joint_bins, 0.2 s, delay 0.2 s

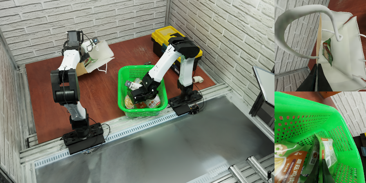R joints 90 95 42 -39 57 40, 144 -72 67, 83 -2 -56, 42 -63 65, 6. L joints -18 71 62 -25 2 60, 366 177 257, 77 -28 -58, -64 -31 -70, 2. Camera -738 326 1025, 64 -28 -71, -40 -92 0

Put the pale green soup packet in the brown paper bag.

126 117 131 118 128 123 0 128 128 128 128 128 128 0
